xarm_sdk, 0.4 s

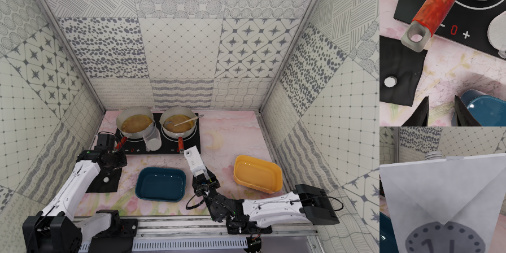R 173 -79 224, 95 31 -2, 31 -91 27, 50. L 259 300 139, 39 0 -92, 29 -95 13, 34. Camera -127 -21 890, 63 -2 -78, -2 -100 1
right.set_servo_cartesian([172.5, -78.6, 223.9, 94.2, -74.5, 104.3])
right.set_gripper_position(453)
left.set_servo_cartesian([258.7, 300.0, 139.1, 172.0, -21.7, 20.3])
left.set_gripper_position(312)

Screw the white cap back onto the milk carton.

right.set_servo_cartesian([172.5, -78.5, 223.9, 94.2, -74.5, 104.3])
right.set_gripper_position(58)
left.set_servo_cartesian([229.2, 381.7, 109.0, 177.7, -3.6, 51.3])
left.set_gripper_position(382)
